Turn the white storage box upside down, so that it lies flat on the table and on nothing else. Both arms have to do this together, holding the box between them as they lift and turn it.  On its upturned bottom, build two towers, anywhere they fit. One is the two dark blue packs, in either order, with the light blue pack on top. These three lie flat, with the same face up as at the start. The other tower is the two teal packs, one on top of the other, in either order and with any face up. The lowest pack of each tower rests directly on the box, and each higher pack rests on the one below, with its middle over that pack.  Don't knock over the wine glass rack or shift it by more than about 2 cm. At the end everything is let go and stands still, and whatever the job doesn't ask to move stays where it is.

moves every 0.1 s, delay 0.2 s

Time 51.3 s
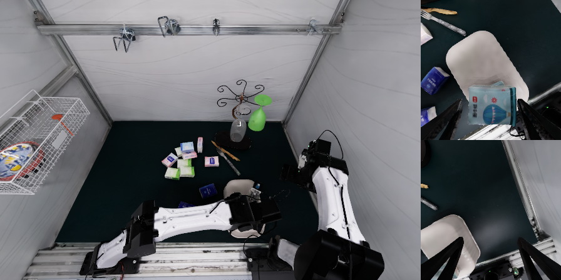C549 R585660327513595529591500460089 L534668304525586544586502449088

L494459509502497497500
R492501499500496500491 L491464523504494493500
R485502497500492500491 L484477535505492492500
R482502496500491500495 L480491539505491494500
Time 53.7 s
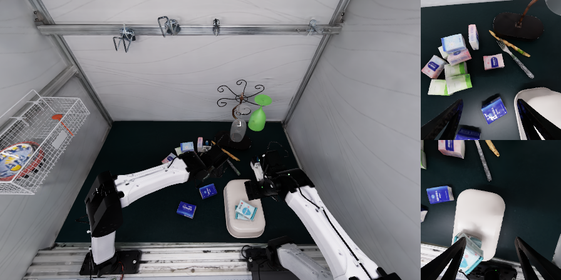C549 R544663321492593535597500524081 L495665351507579561599500489088

R476507496501490500500 L476492534507493500500
R474507496501489500500 L476493534507493500500
R467508495501486500500 L472496538507492500500
R475509497500490500500 L475498532506493501500
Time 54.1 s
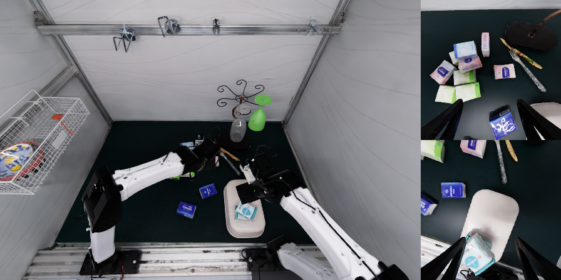C549 R535663319486593535593500537081 L487665360503577564600499496088

R475509497500490500500 L474500534506493501500
R473508496501489500500 L475502535505493502500
R466509494501485500500 L472505540505492502500
R475508496501489500500 L477506534504494502500
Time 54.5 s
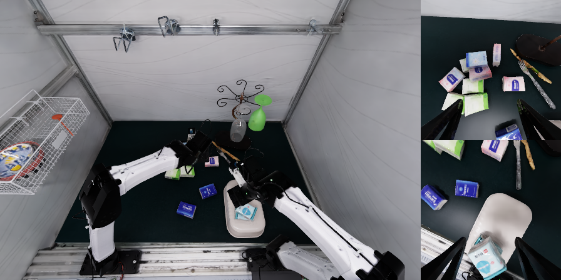C549 R526664318481592533587500550081 L479664369498574567600498505088

R473507497501488500500 L482510536505495502500
R469507496501486500500 L487512539505496501500
R463507494501483500500 L487515543506495501500
R458505494502481501500 L488519539504496501500
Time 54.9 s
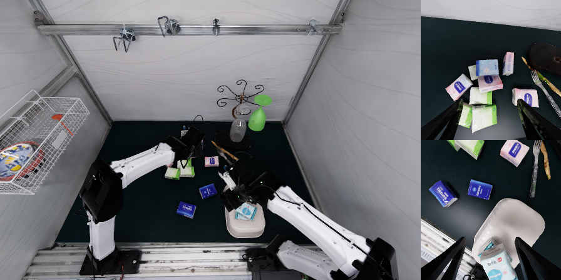C549 R517666316477592531580500560081 L471667377492573568599499512088

R454501495503479502500 L491520532503497501500
R458499497503481503500 L497514524503499501500
R456499496503480503500 L501507518
R454501493502479503500 L501501515503500500500
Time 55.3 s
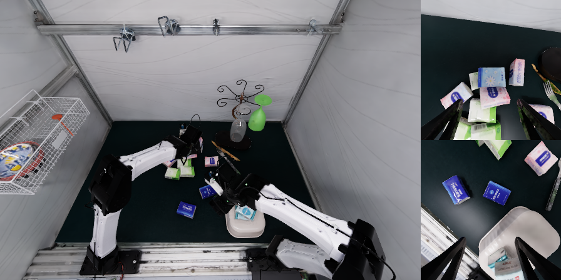C549 R506669314473593526567499574081 L468675385489573567599501516088

R458501493502480503500 L500498514503500500500
R456501493502480504500 L500498513
R454500493502480505500 L499501512
R455499494502481505500 L499502511
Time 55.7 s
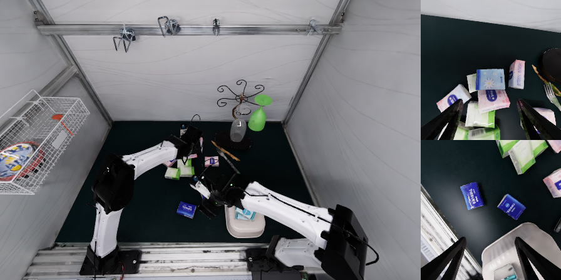C549 R495670312468592522553498585081 L468675386489573568599500516088

R457506496501483504500 L498502511
R463511498501487504500 L498502511
R466514498501489503500 L498502511
R470512497501490503500 L498502511
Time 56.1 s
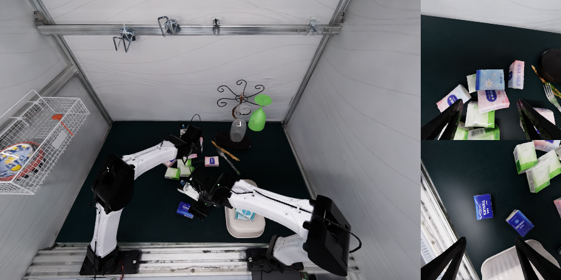C549 R484672312463591518540498592081 L468675386489573568599500516088

R474507498501492504500 L498502511
R480507498500494503500 L499501509
R485508497499496502500 L500500506
R488509496499496501500 L501498503
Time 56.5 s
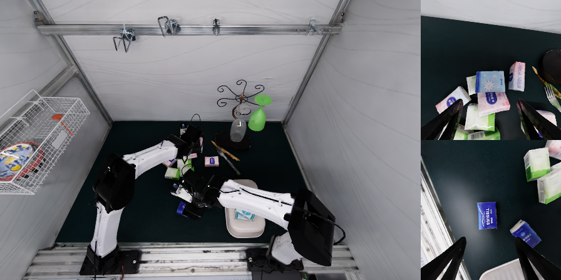C549 R478676312462591517535497594081 L468675388489572568599500516088

R490510496499496501500 L501498502
R491510496499497501500 L500499502
R492512495498497500500
R493513494498497499500
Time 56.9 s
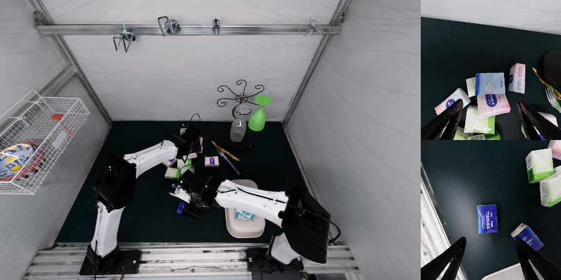C549 R477677312462591517535497594081 L468675388489572569599500516088

R495512493498497499500
R495509493498497500500
R496507494498497500500
R496507494498497500500
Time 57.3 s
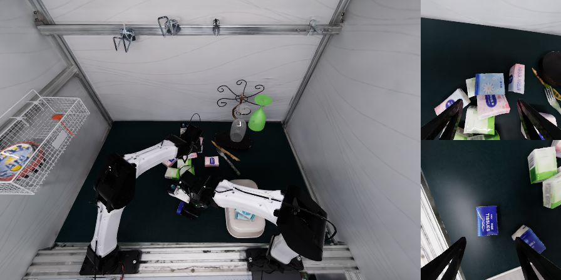C549 R476679313462591516535498594081 L468675388489572569599500516088

R496507493498497500500
R496507493498497500500
R497507493498497500500
R497507493498497500500
R497507493498497499500
R497507493498497499500
R497507493498497499500
R497507493498497499500
R497507493498497499500
R497506494498498500500
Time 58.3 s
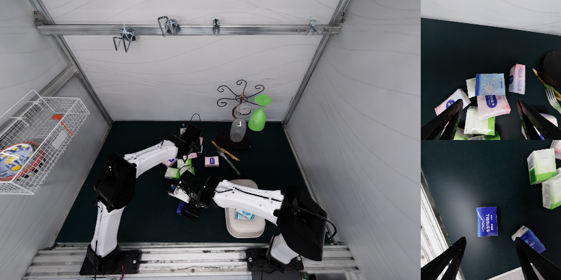C549 R476679312462591516534498594081 L468675388489572569599500516088

R498504496
R499502498
R499501499
R500502499
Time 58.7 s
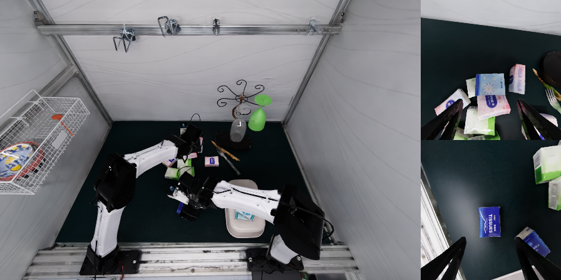C549 R475680311462592514533499594081 L468675388489572569599500516088

R500502499
R500502499
R500502499
R500502499
R500502499
R501502499
R501502499
R501502499
R501502499
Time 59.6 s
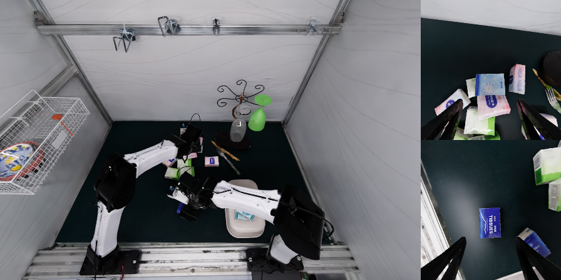C549 R475680311462591514533499594081 L468675388489572569599500516088

R501502499
R498509498500498500500
R496517497500497500500
R493529498500496500500
R490536500500497501500
R488534503
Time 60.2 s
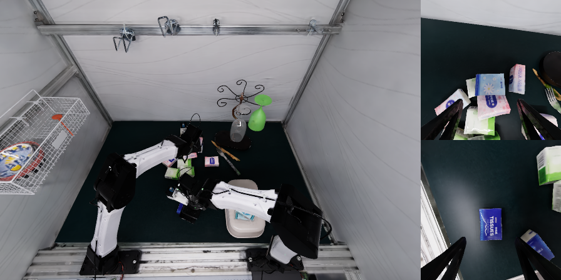C549 R474685310462592513531499595081 L468675388489572569599500516088

R486529504501499502500
R487518505502499503500
R488512504502499503500
R494504504502500503500
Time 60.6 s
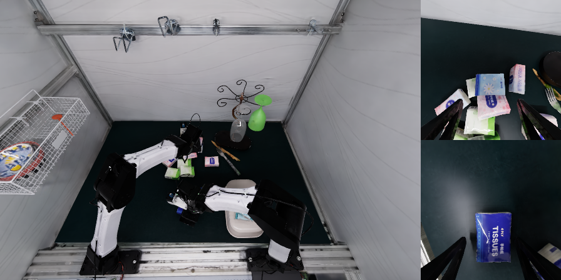C549 R472697311463592511530500596081 L468675388489572569599500516088

R498500503
R500499502501500501460
R501499502501500500460
R501499501501500500476
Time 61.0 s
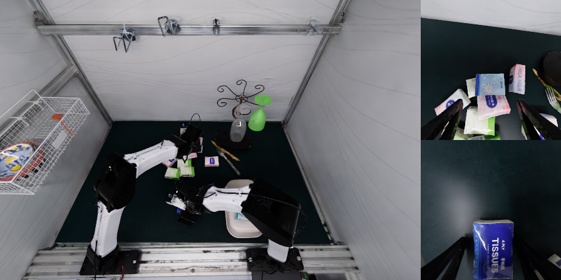C549 R471698311461591512529500596062 L468675388489572569599500516088

R501499501500500500493
R501499501500500500493
R501499501500500500494
R507489498499500497504
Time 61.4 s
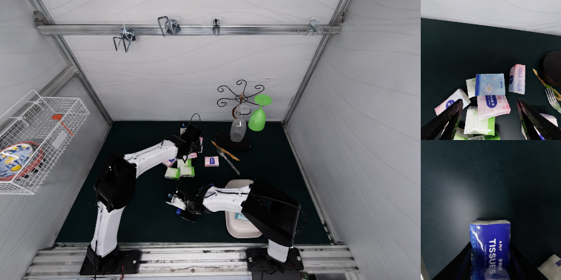C549 R470698312461591512529499596044 L468675388489572569599500516088

R514480494497500494500
R515458493497500493500
R515438494497499494500
R517424500499497497500
R524422503500495498500
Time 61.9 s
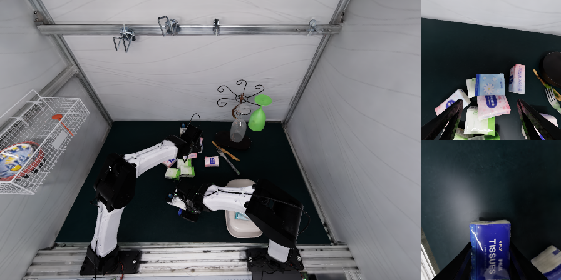C549 R473691310466594510529501596044 L468675388489572569599500516088

R539443506500494497500
R548463509499494496500
R548477508499494496500
R547486507499493497500
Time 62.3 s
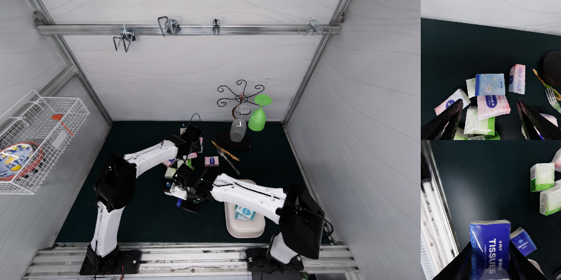C549 R478670314463592510524499597044 L468675388489572569599500516088

R547492506499492498500
R548496506499493499500
R548498506499493500500
R546498505499492501500
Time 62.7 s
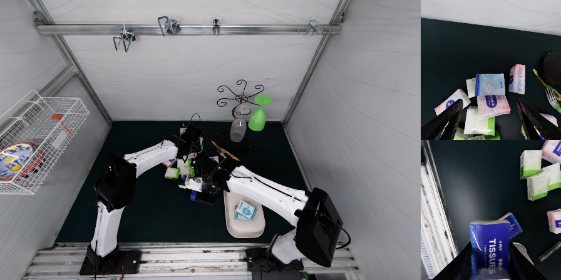C549 R492668319465593509521499598044 L468675388489572569599500516088

R546498505499492501500
R545498505499493502500
R544498504499493503500
R544498503499493503500
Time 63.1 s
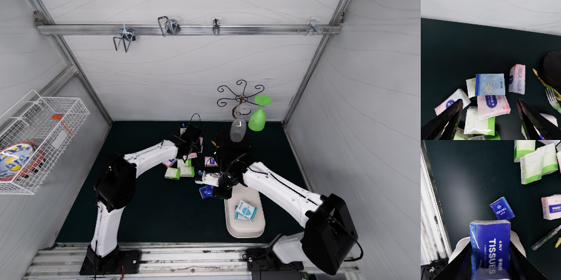C549 R507669324464593507518499598044 L468675388489572569599500516088

R529497498499493503500
R528498499500494503500
R530500502501496504500
R536501506501498504500
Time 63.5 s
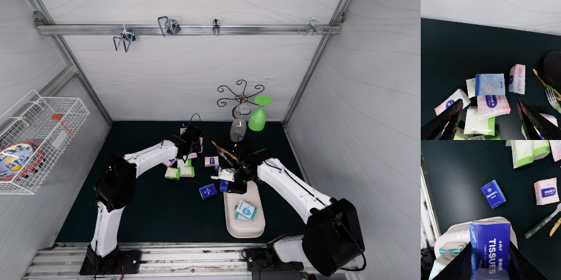C549 R518669328462592507515499599044 L468675388489572569599500516088

R528500503501499503500
R518505500501499503500
R511512497499500503500
R511515499499501503500
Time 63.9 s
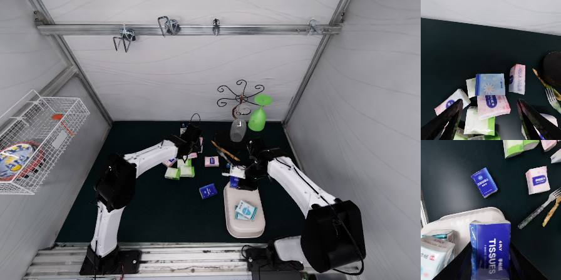C549 R528671332460591510517497598044 L468675388489572569599500516088

R508509502
R504509501499501502500
R501510498
R502511496498502502500
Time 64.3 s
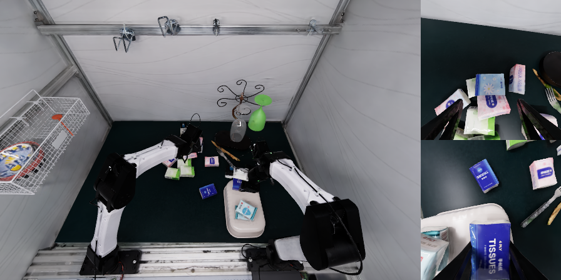C549 R531675332460591510518497598044 L468675388489572569599500516088

R502511495497502501500
R502509495497502501500
R502508494497502501500
R502508492496502501500
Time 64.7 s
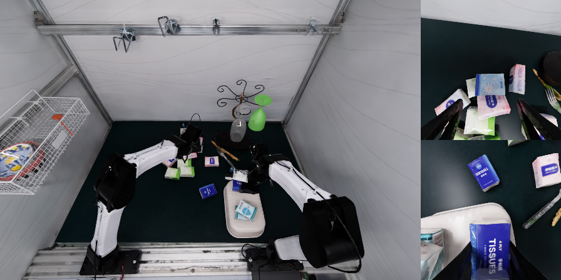C549 R531678332460591510518497598044 L468675388489572569599500516088

R502508492495502501500
R501505494496502501500
R501503495496502501500
R501501495497502501500
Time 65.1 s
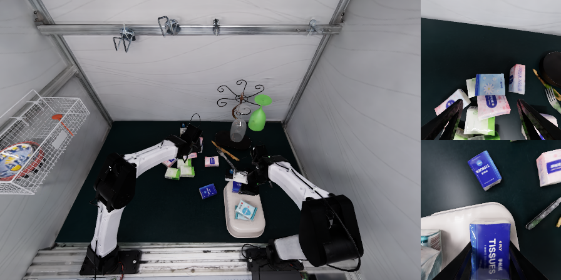C549 R531680331460591509518498598044 L468675388489572569599500516088

R501501494497502501500
R501501494497502501500
R501501494497502501500
R502500494497502501500
R502500494497502501500
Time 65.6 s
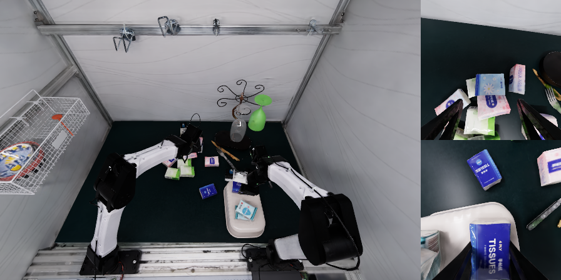C549 R531681331460591509518498598044 L468675388489572569599500516088

R501500494497502501500
R501500494497502501500
R502500494497502501500
R502500494497502501500
R501500494497502501500
R501500494497502501500
R502500494497502501500
R502500494497502501500
R501500494497502501500
R501500494497502501500
R501500494497502501500
R502500494497502501500
R502500494497502501500
R501500495497501501500
R501499495497501501500
R501499496497501501500
R501499496498502501500
R501499496498502501527
R501499496498502501527
R501499496498501501516
R501499496498501501500
R501499496
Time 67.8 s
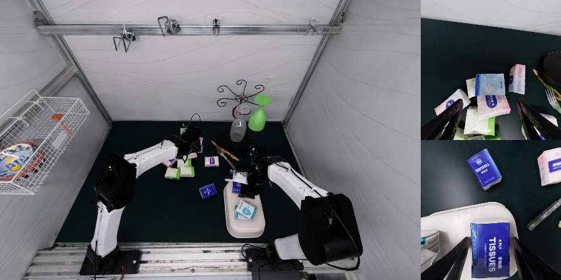C549 R531681331460591509518498598070 L468675388489572569599500516088

R501499496
R503485489494501501500
R506471481491500500500
R500453487494497500510
R493440496499493501510
R479456501502487502506
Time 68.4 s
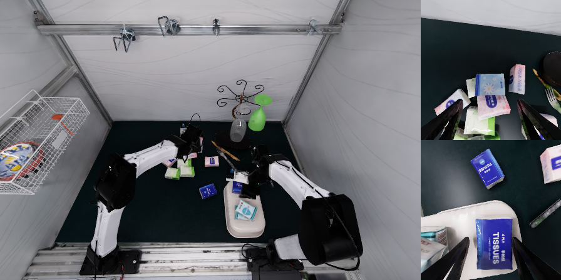C549 R532676329460591505519503598074 L468675388489572569599500516088

R468478501502482502500
R469498496499483501500
R467506498497482500500
R464506502499480500500
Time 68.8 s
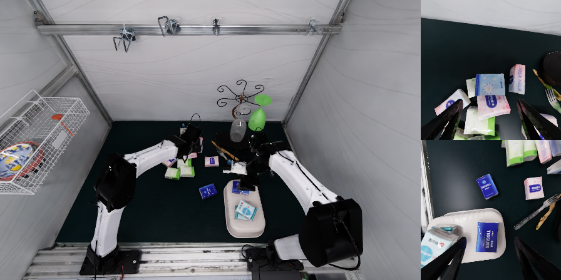C549 R524666332458591504505498600080 L468675388489572569599500516088

R469501503501483501500
R467502504501483501500
R466502507502483502500
R468501508502485502500
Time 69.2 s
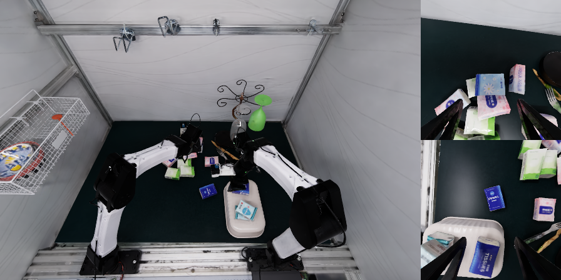C549 R515669333458591495488500599080 L468675388489572569599500516088

R471509506502487502500
R476512505502491501500
R477514506502492501500
R479512507502494502500
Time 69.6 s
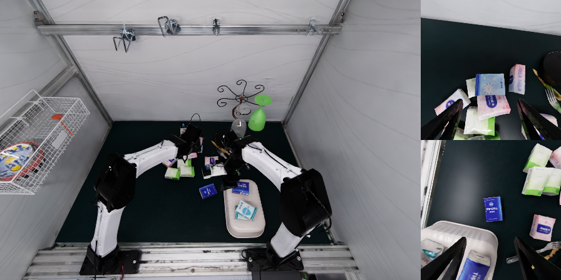C549 R506672334459591490475499597080 L468675388489572569599500516088

R482509507503495502500
R488503506503496502500
R491503503501497501500
R493505500
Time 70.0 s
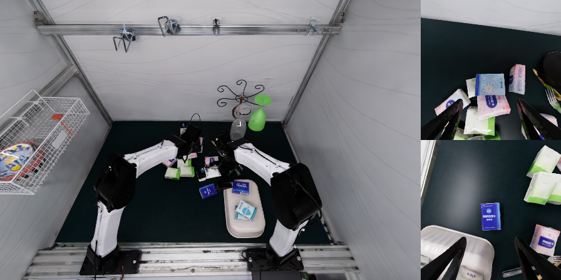C549 R501677336459590489471498596080 L468675388489572569599500516088

R494507499499498500500
R494508497498498500500
R496509495497499499500
R496511494497499499500
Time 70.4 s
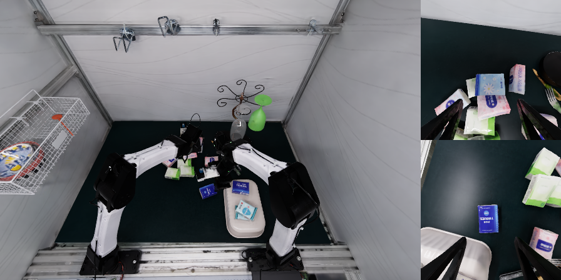C549 R500678336458590490470497595080 L468675388489572569599500516088

R497509494497499499500
R498507494497499499500
R498505495497499499500
R499504495497499499500
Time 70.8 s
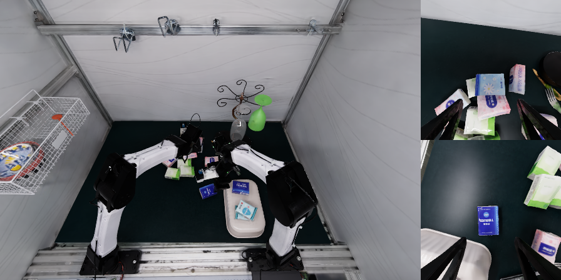C549 R499680336459590489469498595080 L468675388489572569599500516088

R499504495
R499503495
R498502495
R498503495
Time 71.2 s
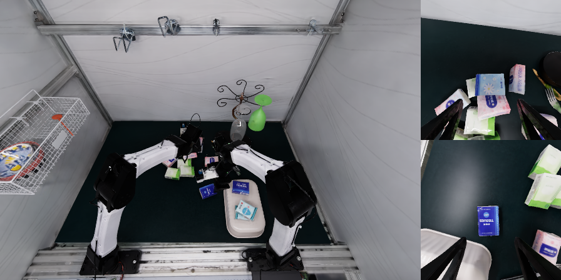C549 R499680336459591488469498595080 L468675388489572569599500516088

R499502495
R499502495
R499502495
R499502495
R498502495
R499502495
R499501496
R500500497
R500500497
R500500497
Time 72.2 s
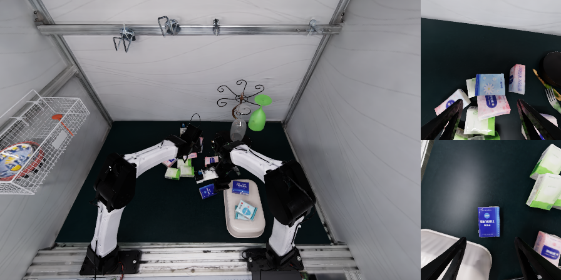C549 R499681335459591487469499595080 L468675388489572569599500516088

R500500497
R500500497
R499499498
hold
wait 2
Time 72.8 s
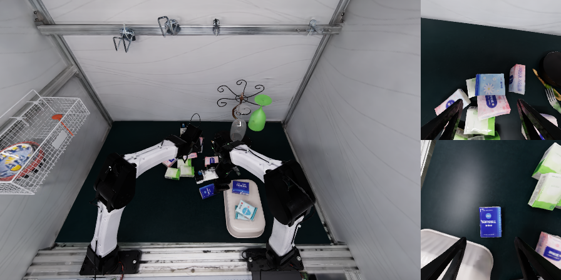C549 R499681335460591486468500595080 L468675388489572569599500516088

hold
R497506500500499501500
R494514499499497502500
R490526498499496503500
R488535497500496503500
R489537496501497502500
R489533499502498502500
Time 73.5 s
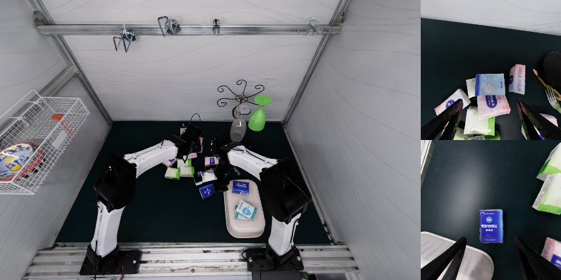C549 R497687333460590482467504594080 L468675388489572569599500516088

R490524503504499503500
R492518504504500503500
R496510504503501502500
R499505504
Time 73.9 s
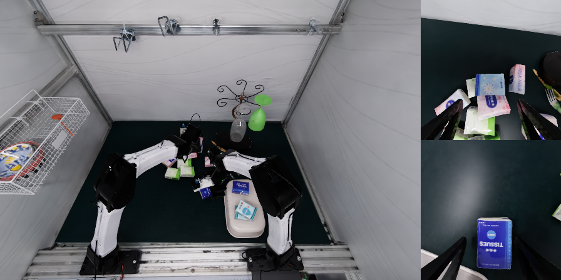C549 R494696332459589481464503593080 L468675388489572569599500516088

R501503503502501500460
R501503502501501500460
R501503502501501500476
R502503502501501500495
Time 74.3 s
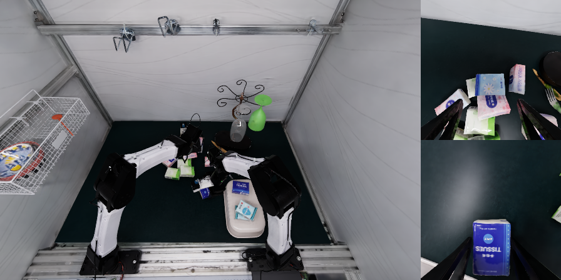C549 R494696332459589483464501593043 L468675388489572569599500516088

R502503502501501500495
R502503502501501500495
R505491496498501498505
R509479490495501496500
R509457489495502496500
R507436492497502497500
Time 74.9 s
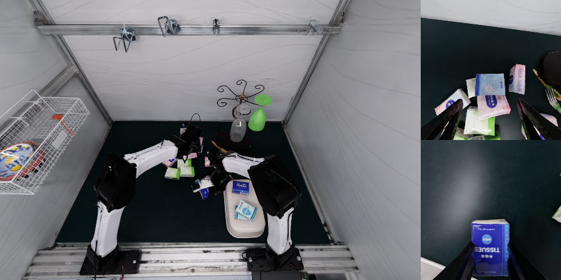C549 R494696331460590480464504593043 L468675388489572569599500516088

R511422498500504499500
R516419499502507500500
R535434497502513499500
R550448497502519498500
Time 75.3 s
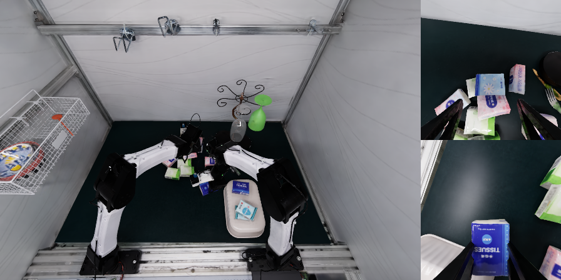C549 R494676332459589482465503594043 L468675388489572569599500516088

R558468497501521498500
R557483496501520497500
R550495494500517497500
R548500496501517497500
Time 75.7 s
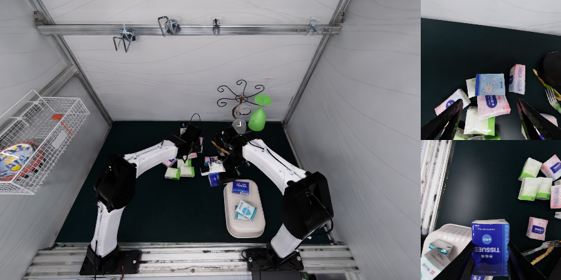C549 R509663333455589492484501599043 L468675388489572569599500516088

R548500498503517497500
R545499500504516497500
R535505503505512498500
R525512504505509498500
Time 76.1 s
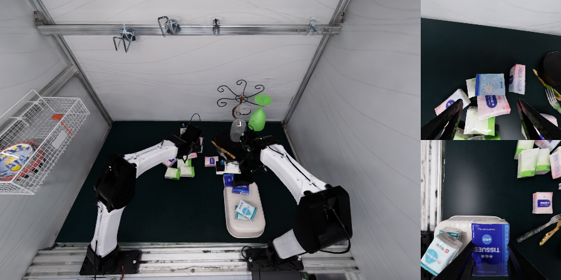C549 R523664331456590498502503600043 L468675388489572569599500516088

R518515504505506498500
R513514505505504498500
R509509506506502498500
R507507506506502498500
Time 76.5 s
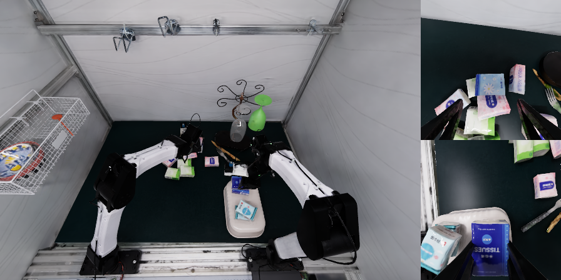C549 R529669331456590501509504600043 L468675388489572569599500516088

R507506505505502498500
R507506503504502498500
R507506502503501497500
R507507500503501497500
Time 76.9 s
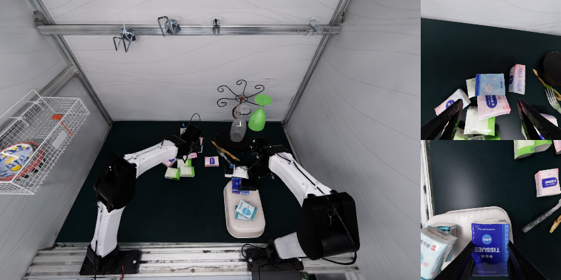C549 R529672331456590502509503600043 L468675388489572569599500516088

R507506500502501497500
R507504501502502497500
R507502500502502497500
R507502500502501497500
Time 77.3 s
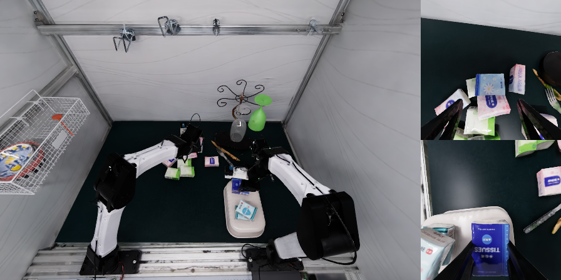C549 R529673330456590502509503600043 L468675388489572569599500516088

R507502500502502497500
R508502501502502497500
R507502501502502497500
R507501500502501497500
R507501501502501497500
R507501500502502497500
R507501500502501497500
R507501500502501497500
R507501501502502497500
R507501500502501497500
R507501500502501497500
R507501500502502497500
R507501501502501497500
R507501501502501497500
R507501500502502497500
R507501500502501497500
R507501500502501497500
R508501501502502497500
R507501501502502497500
R507501500502501497500
R507501500502501497500
R507501500502501497500
R507501500502501497528 L499507505499499500500
R507501500502502497528 L497515509
R509487494499501497517 L495526516498498500500
R509472488497500498500 L494535520498498500500
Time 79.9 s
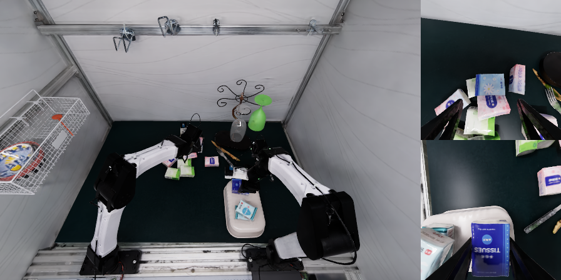C549 R530674330457590501509503600070 L468676389488572569599500516088

R508472490497500499500 L498526516
R511465495500500500500 L501520514
R515463497502501500500 L504513513
R516462499503501500500 L503515513
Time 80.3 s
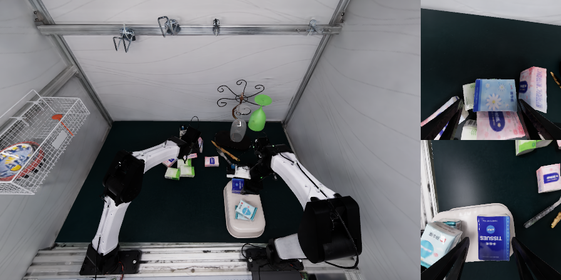C549 R532668329458591500511505599070 L465686393485573566598502519088

R525471500506504501500 L501516511
R534483499507507501500 L502513509
R539492500507509501500 L503508509
R539497498507509501500 L505503507
